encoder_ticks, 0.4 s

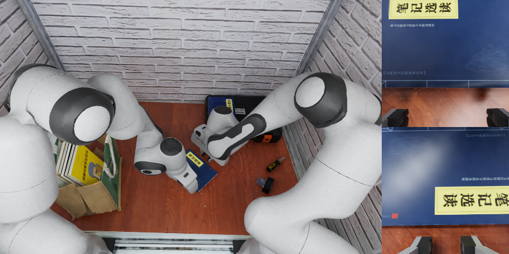R joints -32 38 43 -138 -39 155 -47, 414 -131 21, -15 15 -98, 70 71 0, 26. L joints -26 24 -11 -147 53 175 2, 294 -7 33, 8 -7 -99, -70 -71 -1, 77. Camera -115 -40 891, 63 -1 -78, 1 -100 3
1685,2483,2535,472,1609,3810,1511,26,1757,2324,1920,373,2646,4040,2069,77

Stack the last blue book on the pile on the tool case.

1696,2483,2527,477,1609,3815,1511,26,1731,2358,1943,401,2667,4047,2043,78
